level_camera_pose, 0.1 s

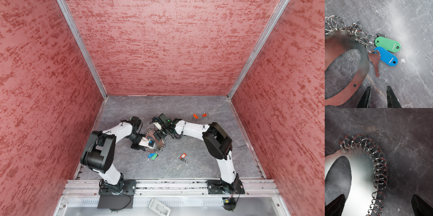R -5 833 454, -33 89 31, 71 1 71, 91. L -105 832 340, 41 90 -16, -33 -1 -94, 21. Camera 883, 1 77 63, 100 -1 0
R499708364467589531571501571091 L474708335541590484467499406021

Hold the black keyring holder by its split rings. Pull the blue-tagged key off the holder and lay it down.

R496708363467588534571500570092 L474708335541590484467499406020
